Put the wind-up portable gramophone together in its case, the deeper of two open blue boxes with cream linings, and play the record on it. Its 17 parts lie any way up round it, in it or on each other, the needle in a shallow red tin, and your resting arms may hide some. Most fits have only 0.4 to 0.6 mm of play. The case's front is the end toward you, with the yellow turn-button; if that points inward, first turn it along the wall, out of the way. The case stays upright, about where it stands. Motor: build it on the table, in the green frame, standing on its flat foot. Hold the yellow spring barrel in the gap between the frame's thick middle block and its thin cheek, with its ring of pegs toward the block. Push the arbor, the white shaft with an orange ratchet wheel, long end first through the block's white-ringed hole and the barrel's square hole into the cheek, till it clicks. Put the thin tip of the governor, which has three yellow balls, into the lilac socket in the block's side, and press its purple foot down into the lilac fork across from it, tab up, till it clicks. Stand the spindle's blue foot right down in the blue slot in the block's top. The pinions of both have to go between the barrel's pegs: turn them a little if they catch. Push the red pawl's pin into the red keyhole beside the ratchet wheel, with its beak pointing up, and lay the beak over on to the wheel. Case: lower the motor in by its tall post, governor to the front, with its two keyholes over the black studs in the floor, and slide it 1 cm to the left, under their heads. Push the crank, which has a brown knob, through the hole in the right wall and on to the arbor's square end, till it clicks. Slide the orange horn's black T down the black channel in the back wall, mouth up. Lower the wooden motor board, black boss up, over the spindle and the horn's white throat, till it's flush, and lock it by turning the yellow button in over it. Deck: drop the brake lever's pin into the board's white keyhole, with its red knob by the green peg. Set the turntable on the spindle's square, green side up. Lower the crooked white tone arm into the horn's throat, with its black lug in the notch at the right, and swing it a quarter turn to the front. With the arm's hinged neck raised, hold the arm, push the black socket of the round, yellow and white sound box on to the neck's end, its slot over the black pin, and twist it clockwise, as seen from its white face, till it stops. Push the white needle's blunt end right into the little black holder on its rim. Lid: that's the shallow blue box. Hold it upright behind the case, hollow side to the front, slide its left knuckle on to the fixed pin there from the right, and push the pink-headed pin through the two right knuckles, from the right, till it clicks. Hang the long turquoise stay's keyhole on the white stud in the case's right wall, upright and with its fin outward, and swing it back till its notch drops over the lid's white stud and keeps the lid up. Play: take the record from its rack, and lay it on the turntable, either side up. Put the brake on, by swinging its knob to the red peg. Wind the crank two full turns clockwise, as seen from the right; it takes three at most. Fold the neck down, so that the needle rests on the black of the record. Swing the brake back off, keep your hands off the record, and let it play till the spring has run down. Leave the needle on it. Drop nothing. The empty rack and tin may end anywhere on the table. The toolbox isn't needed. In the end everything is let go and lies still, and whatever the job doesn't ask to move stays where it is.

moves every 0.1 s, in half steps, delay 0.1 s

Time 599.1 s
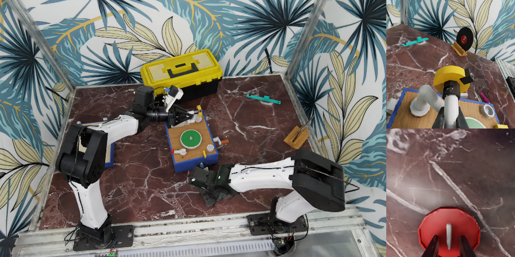C556 R514719324488598515586503550026 L496676388596526512522461411013

R500498500
R500496500
R500494498
R502492498
R502490498
R502490498
R502488496
R502488496
R502484496500500500494
R504482496500500500494
R503482492500500500493
R503482488
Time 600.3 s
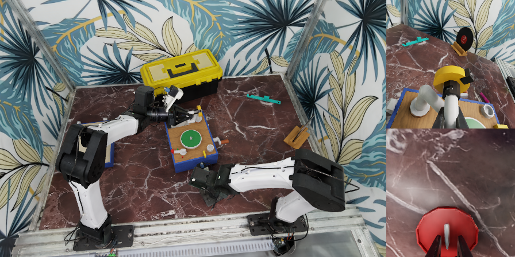C556 R514719324489598515586502550020 L496676388596526512522461411013

R503484490
R501486492
R501490492
R501492492
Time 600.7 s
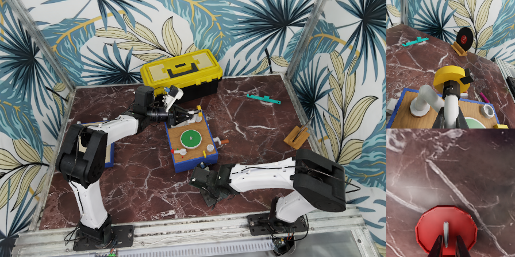C556 R515718324489598515586502550017 L496676388596526512522461411013

R501492492
R501490492
R499490492
R499490492
R499490494
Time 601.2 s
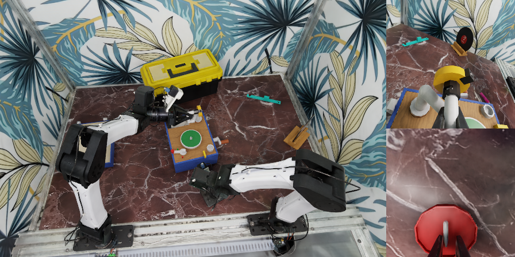C556 R515718324489598515586502550017 L496676388596526512522461411013

R500492496
R502496498
hold
hold
